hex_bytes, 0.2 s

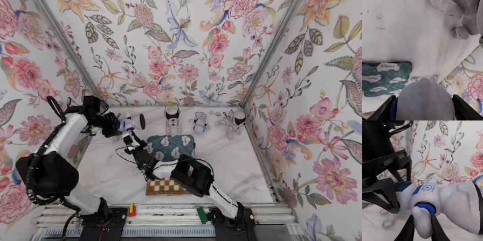R -270 598 400, -49 -17 85, 87 -15 47, 24. L -357 604 453, 27 89 37, -38 -26 89, 77. Camera 796, 0 77 64, 100 0 0

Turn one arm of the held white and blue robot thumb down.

7E48427F980E7F9CCCDB480380A7FE7FB80E80AA05
